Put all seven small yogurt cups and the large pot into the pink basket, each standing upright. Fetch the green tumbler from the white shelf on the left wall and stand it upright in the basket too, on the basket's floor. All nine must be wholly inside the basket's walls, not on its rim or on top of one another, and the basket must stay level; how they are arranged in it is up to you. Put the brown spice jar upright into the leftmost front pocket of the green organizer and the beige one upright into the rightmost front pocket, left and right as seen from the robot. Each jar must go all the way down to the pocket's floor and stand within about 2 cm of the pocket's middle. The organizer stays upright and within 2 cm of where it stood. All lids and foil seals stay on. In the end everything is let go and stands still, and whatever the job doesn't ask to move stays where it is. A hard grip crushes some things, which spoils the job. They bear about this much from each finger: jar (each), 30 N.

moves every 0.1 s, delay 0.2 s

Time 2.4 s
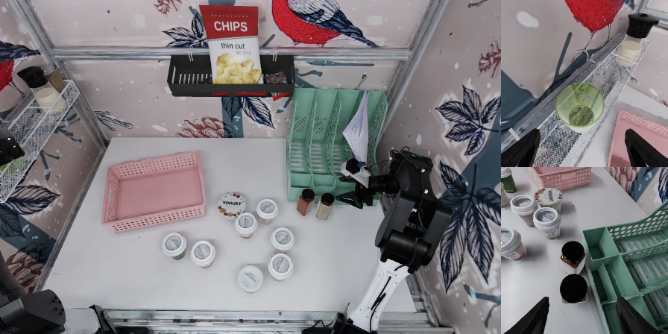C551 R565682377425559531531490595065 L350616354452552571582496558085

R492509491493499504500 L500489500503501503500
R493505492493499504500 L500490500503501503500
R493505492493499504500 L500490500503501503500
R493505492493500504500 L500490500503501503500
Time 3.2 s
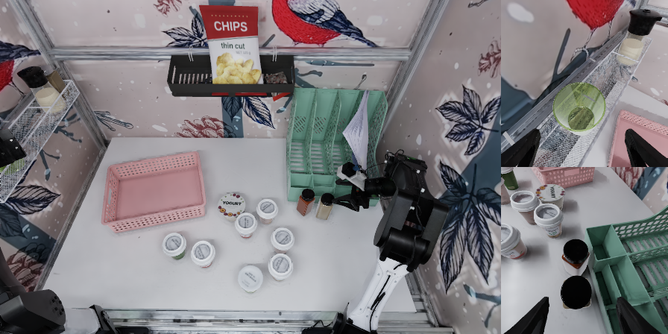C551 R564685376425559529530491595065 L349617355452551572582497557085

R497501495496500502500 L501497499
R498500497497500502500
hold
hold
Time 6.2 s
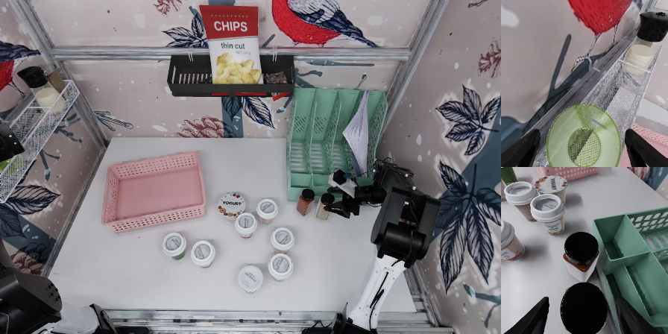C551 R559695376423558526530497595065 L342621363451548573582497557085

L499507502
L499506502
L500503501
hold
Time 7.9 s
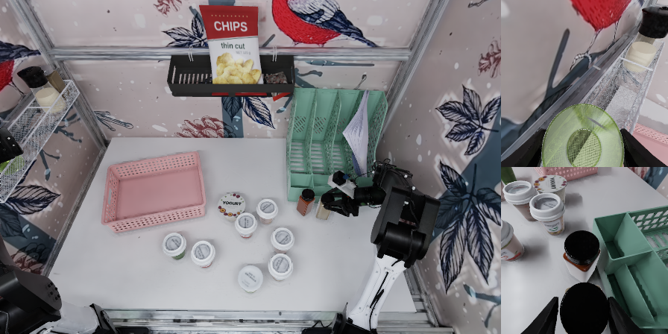C551 R559696376423558526530497595045 L341622364452549573582496557072

R500499500500500500493
R500499500500500500495
R500499500500500500495
R500499500500500500506
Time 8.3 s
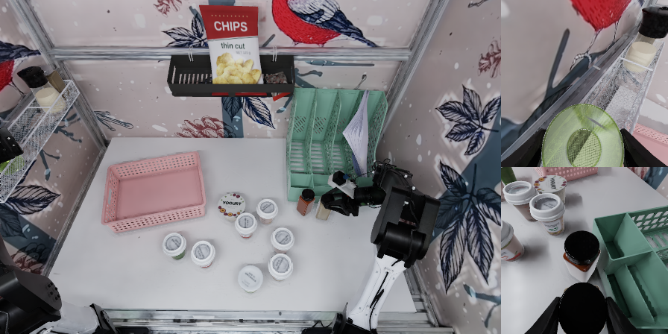C551 R559696376423558526530497595042 L341622364452549573582496557072

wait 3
L502497497498500499500
L504495495497500498500
L504480494497500498500
L504465494
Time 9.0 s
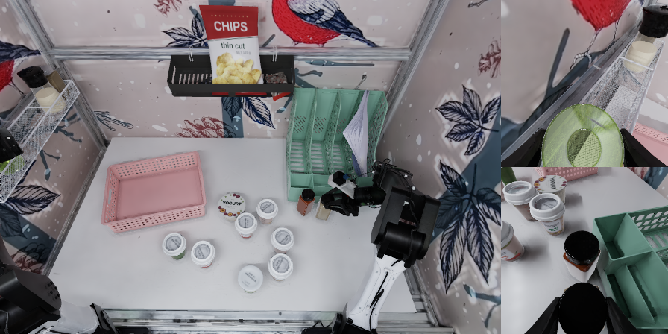C551 R559696376423558526530497595042 L341622363453551572582496557072

R499492496497499501500 L502451496502499502500
R498485491495499502500 L501449495503498503500
R499468491494500502500 L505462497502494502500
R500455490494500502500 L509473500502491502500
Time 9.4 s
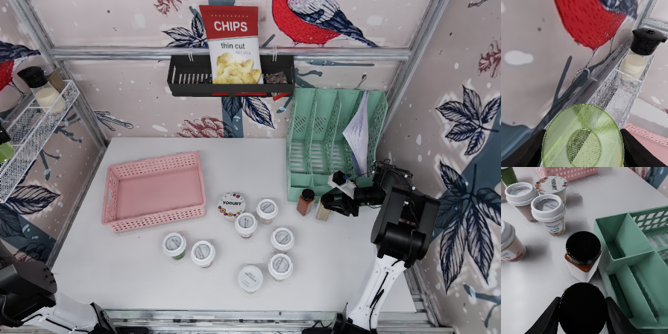C551 R559695375422558525530499595042 L342609363452549573582496557072

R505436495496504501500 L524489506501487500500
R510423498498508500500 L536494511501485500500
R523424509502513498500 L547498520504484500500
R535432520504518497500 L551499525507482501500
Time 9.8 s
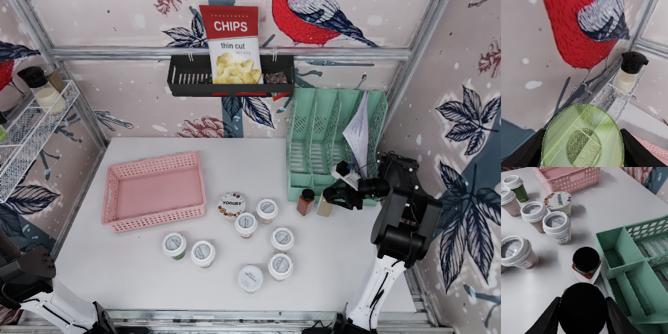C551 R559683375421557523531504595042 L348599365447546571580498561072

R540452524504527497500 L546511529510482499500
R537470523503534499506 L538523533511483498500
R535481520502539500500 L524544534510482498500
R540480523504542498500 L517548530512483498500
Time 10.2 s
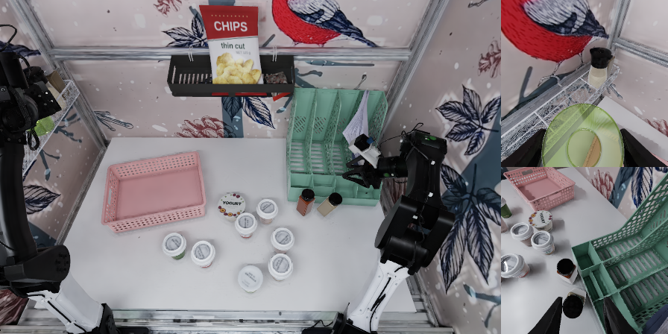C551 R568663381429558541548497588037 L370603377443545569576497565072

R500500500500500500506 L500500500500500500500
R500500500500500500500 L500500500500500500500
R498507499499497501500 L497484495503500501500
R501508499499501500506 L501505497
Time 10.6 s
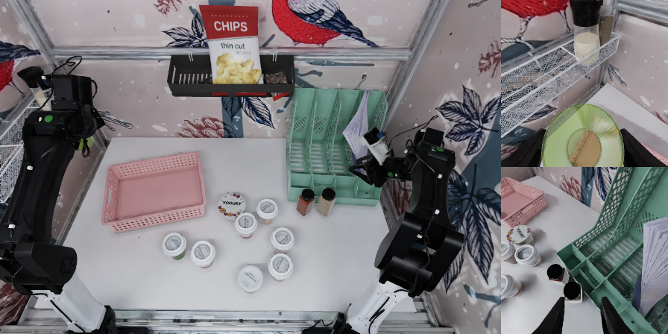C551 R572658382440558555568500574033 L377621386440550562572500570072

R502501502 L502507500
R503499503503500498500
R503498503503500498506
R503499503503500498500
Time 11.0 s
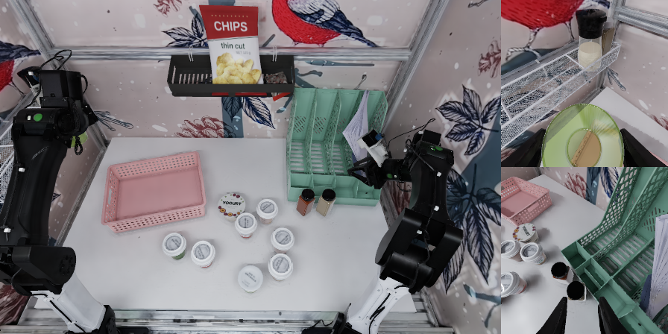C551 R571660381438558553566503575028 L376619385440550562572499570072

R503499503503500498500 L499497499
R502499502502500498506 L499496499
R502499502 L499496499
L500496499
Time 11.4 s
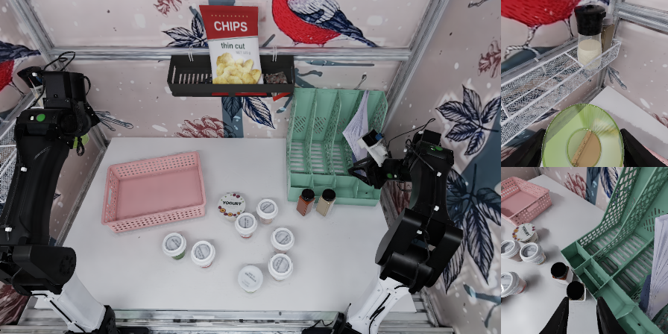C551 R571660381438558553566503575024 L376620385439550562572501570072

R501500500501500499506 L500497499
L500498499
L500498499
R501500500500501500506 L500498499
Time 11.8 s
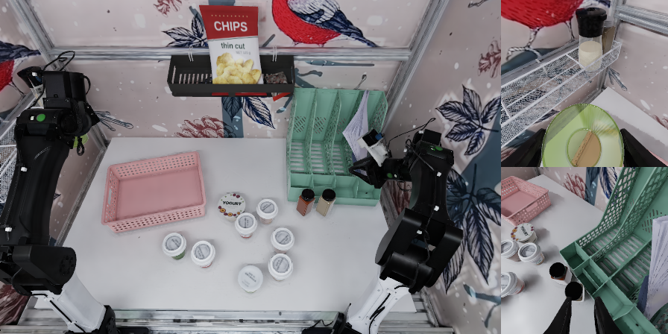C551 R572660382438558554566502575019 L376620385439549562571501570072

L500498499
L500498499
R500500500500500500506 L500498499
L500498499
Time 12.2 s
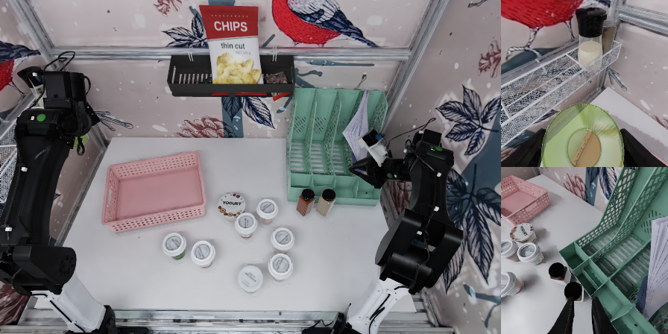C551 R572660382439558554566501575015 L376620385439549562571500570072

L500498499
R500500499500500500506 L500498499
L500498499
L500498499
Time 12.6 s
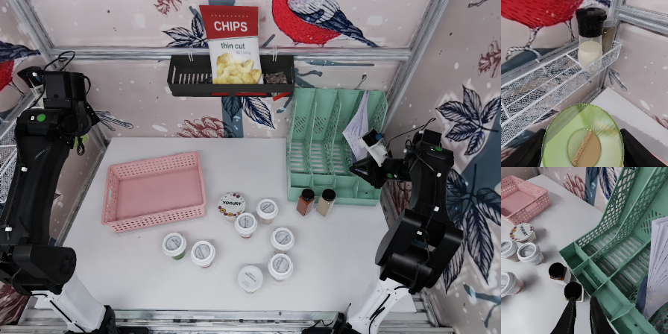C551 R572660382439558554566501575011 L376620385439549562571500570072

R500500500500500500506
hold
hold
R500500500500500500506
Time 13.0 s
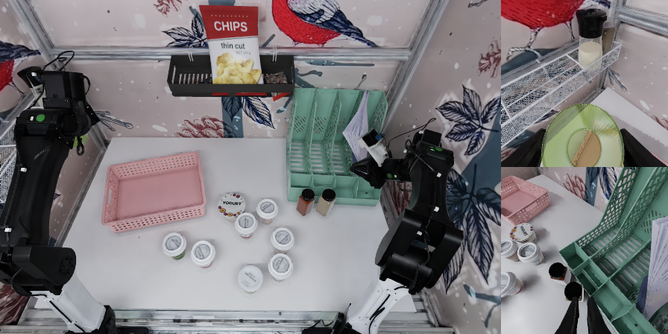C551 R572660382439558554566501575006 L376620385439549562571500570072

hold
hold
R500500500500500500506
hold
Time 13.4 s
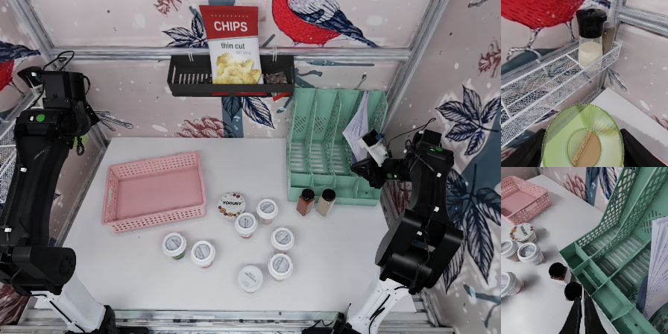C551 R572660382439558554566501575002 L376620385439549562571500570072

hold
hold
L500498500
L499495500501501499500
L498494500
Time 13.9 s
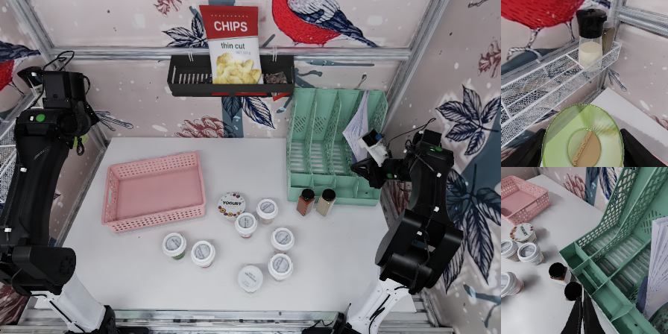C551 R572660382439558554566501575000 L376620385439549562571500570072

hold
L500503501
L500508502
L499509502497501500500
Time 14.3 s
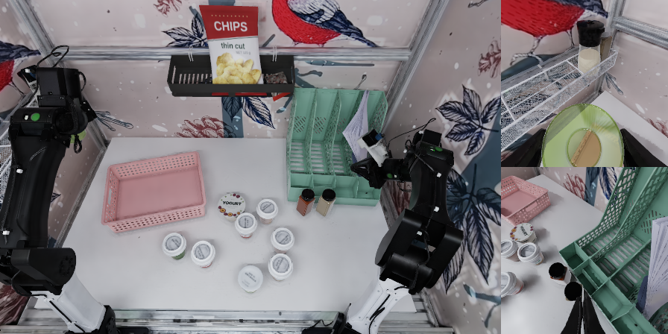C551 R572660382439558554566501575000 L376616384439547564571497570072

L500508502
L499508503
L499508502
L499507502
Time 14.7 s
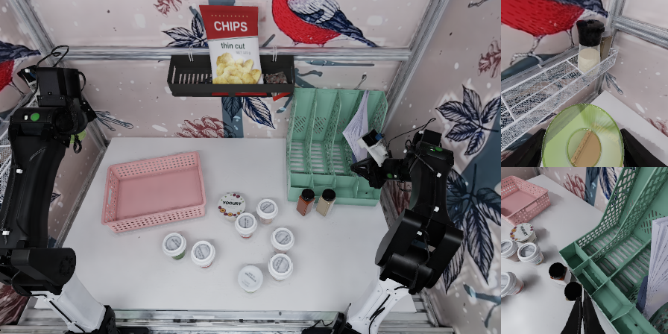C551 R572660382439558554566501575000 L376616384439547564572497570072

L499506502
L500502502
L500501501
hold
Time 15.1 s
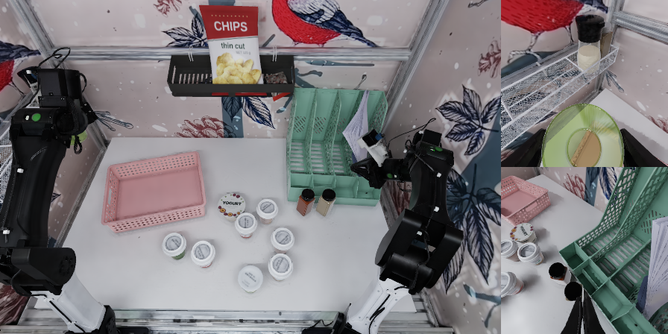C551 R572660382439558554566501575000 L376618385440548564572498569072

hold
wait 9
R502504505504502498540 L500503504504497500500
R503508510507503496540 L500505508508494500500
R499522507508505495540 L503521511510490499500
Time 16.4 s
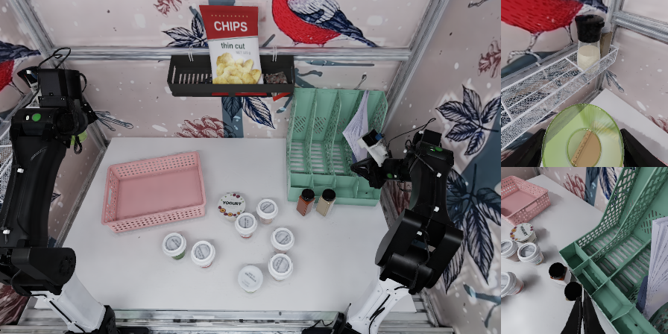C551 R572660382439558554567501575009 L376618385440548564572498569072

R495532505508506494526 L506527511512487499500
R490542501506506494517 L513543514511486499500
R490544503505505495500 L515552517511485499500
R494538505504503496500 L514561523510485499500
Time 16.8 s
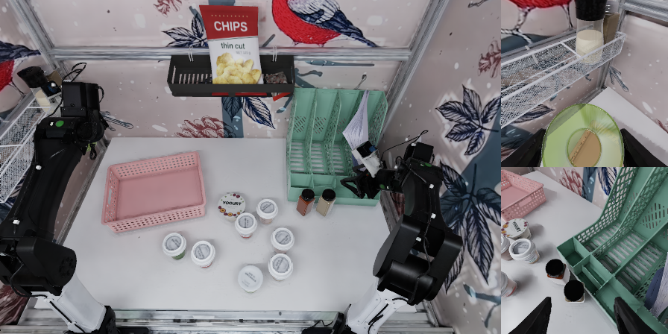C551 R569669379441557558569498572062 L377631389436548559567498574072

R497533505502502497500 L513570529508486499500
R499522505501501498500 L510577531506488499500
R499517503499501499500 L508578530505490499500
R500511503 L503571523505493500500
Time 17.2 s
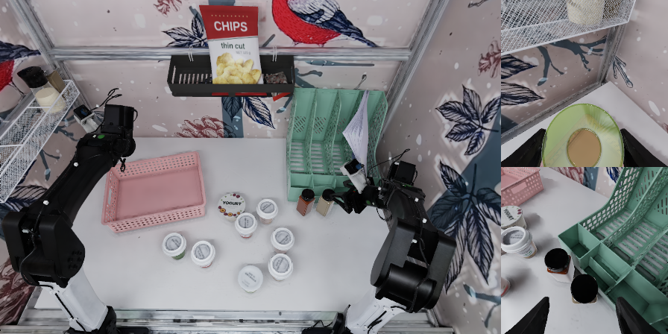C551 R565682377443558559571498571065 L383654396430548554559495581072

R500509503 L499565518505495500500
R500508504 L497555509503497501500
R500508503 L495547505502497502500
R500508503 L496535500500498502500
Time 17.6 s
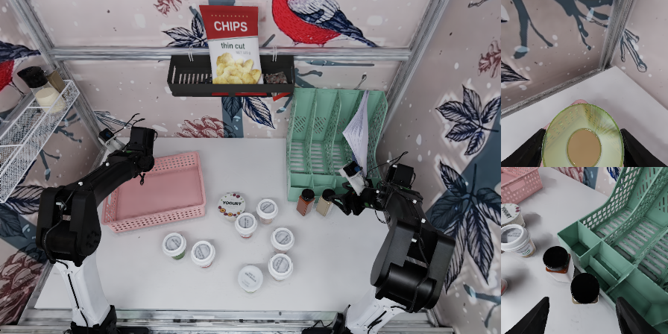C551 R565684377443557559571497571065 L384680402429550550555495583072

R500508502 L496528496498498502500
R501508502 L496516496498497502500
R500507501 L496509497498497502500
R500504500 L496505497498497502500
